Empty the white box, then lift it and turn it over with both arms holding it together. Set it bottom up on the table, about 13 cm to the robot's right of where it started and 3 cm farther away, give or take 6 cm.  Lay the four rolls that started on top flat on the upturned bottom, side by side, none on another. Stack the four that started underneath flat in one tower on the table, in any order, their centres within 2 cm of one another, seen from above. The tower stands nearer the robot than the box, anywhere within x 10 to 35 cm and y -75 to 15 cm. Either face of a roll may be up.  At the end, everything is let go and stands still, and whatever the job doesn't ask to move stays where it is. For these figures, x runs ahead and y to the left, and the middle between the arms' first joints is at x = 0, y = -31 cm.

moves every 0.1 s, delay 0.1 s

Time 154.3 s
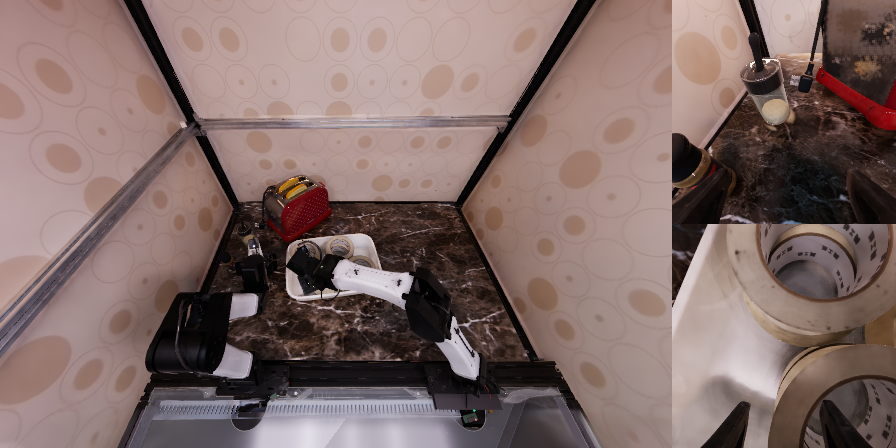C550 R478682336479590539586498550048 L426676360464538585593520530091

R502504500501499500461
R501502500501499500461
R500500500500500500480
R501500499500500500483
R501500499500500500483
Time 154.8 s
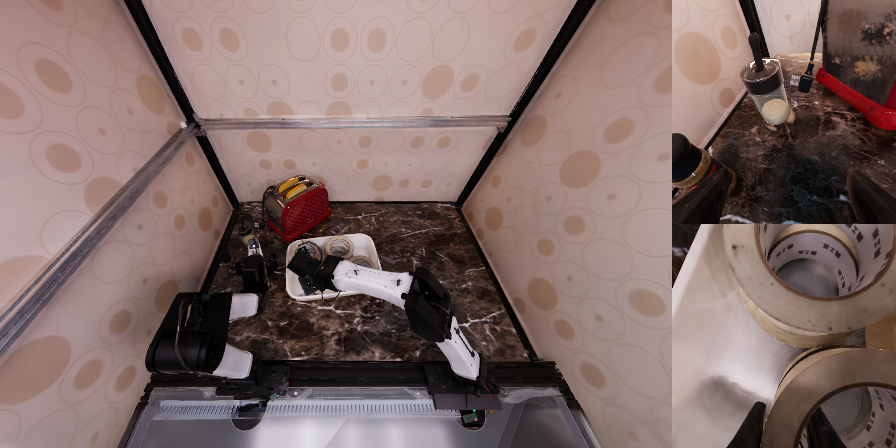C550 R479683336479589540586498551027 L426676360464538585593520530091

R500500499500500500483
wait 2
R501475500 L503487498499500499500
R501449500 L507474497498501499500
R514438489500496500490 L527474488492503496490
R526433480501493502490 L548481481486504492490
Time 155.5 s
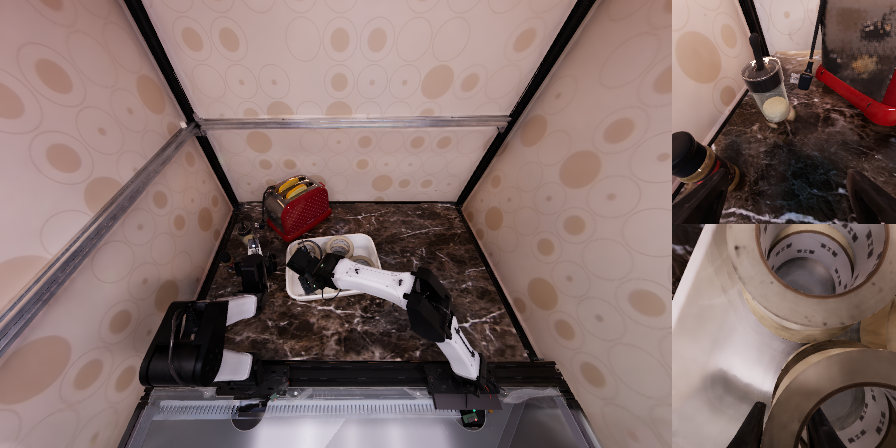C550 R479679335479590538586498552027 L428673359465540585593520529088

R549454464501487500490 L561501470477505490486
R559468456501484501490 L559518461470503490491
R558480454502481503490 L554524456467501491486
R550484457503480505490 L552522454468500492490
R544484459504479507490 L551517454469500492486
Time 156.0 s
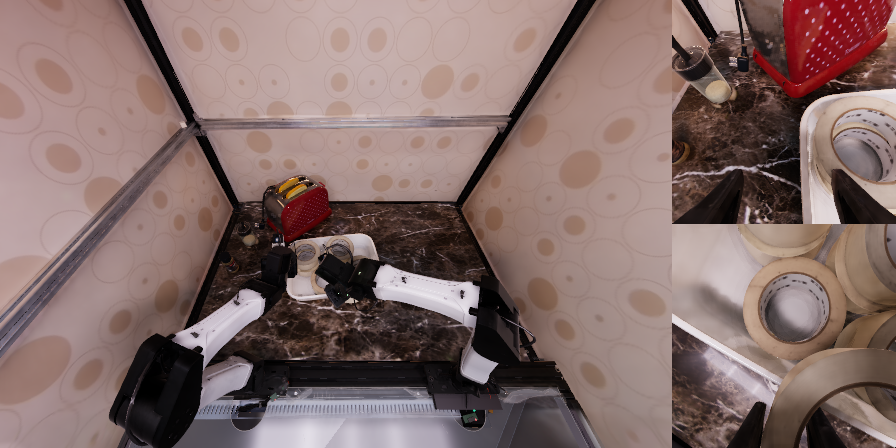C550 R503671319478592531577496564027 L456668350484562577599512510066

R542483458504479508490 L551517455470499492491
R542484457504478508490 L552517455469500492487
R543486456504478507490 L554515455470501491491
R543495456503478506490 L534511466478499494495
R545505456503478505490 L513507477486497497500
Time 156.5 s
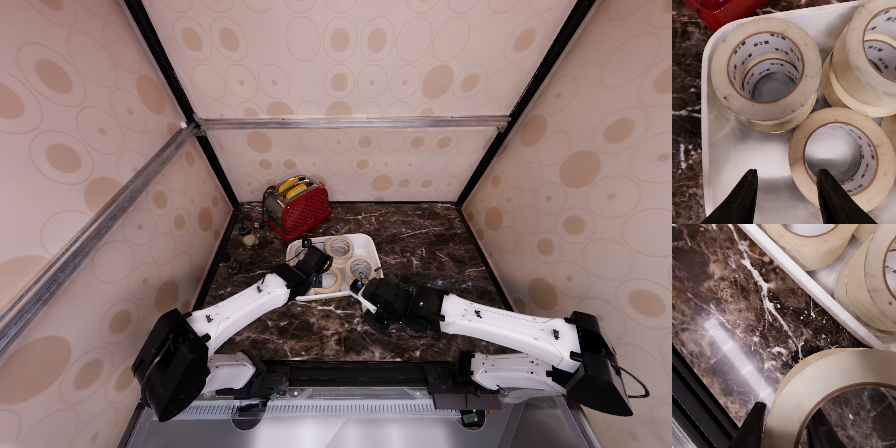C550 R527671301467591526559499580027 L481672337498584553600503499046

R535528465502482503490 L498504486492496499500
R523546474501486501490 L496501492495496500500
R506534487501491501490 L497499496497497500500
R492509497502494505490 L498498497498498500500
R481486505504497509490 L499498499
